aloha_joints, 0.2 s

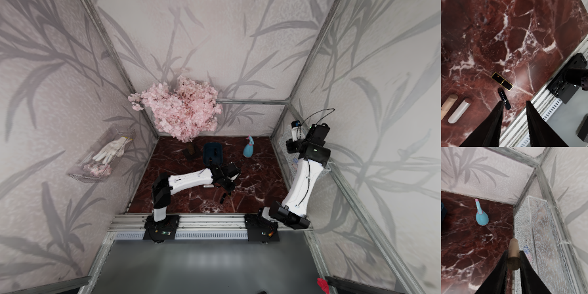R joints -29 78 109 -69 -12 -31, 306 -432 414, 77 -20 -60, 0 -95 31, 19. L joints -66 110 95 -52 5 -22, 171 -117 139, 8 -38 -92, -72 -66 21, 36. Camera -131 -36 899, 64 -2 -77, -1 -100 2
[-1.149, 1.924, 1.650, -0.902, 0.084, -0.378, 0.39, -0.498, 1.355, 1.901, -1.208, -0.211, -0.547, 0.21]

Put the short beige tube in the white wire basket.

[-1.186, 1.937, 1.589, -0.934, 0.008, -0.531, 0.39, -0.568, 1.471, 2.094, -1.260, -0.176, -0.675, 0.06]
